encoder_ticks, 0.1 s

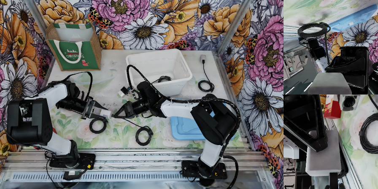R joints 47 105 56 16 -56 46, 184 113 134, -30 90 -31, 36 -20 -91, 8. L joints 7 85 47 -74 65 -44, 187 172 144, -6 -92 -38, 92 -20 35, 34. Camera -162 -7 844, 55 2 -83, 6 -100 2
2587,3241,2681,2231,1414,2574,8,2128,3019,2581,1210,2786,1546,34

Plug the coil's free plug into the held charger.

2592,3245,2690,2255,1442,2574,0,2115,3015,2581,1185,2824,1548,0
